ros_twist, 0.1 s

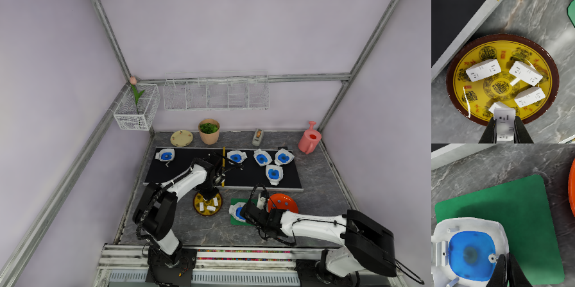R 195 -40 42, 49 12 -86, -17 -96 -23, 5. L 254 182 79, -1 1 -100, -68 -74 0, 17. Camera -100 89 894, 64 8 -76, 9 -100 -3

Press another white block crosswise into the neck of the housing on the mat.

right_twist: {linear: {x: -0.030, y: 0.033, z: -0.001}, angular: {x: 0.00, y: -0.05, z: -0.67}}
right_gripper: {position: 0.000}
left_twist: {linear: {x: -0.002, y: -0.071, z: -0.009}, angular: {x: -0.01, y: 0.00, z: 0.31}}
left_gripper: {position: 0.000}
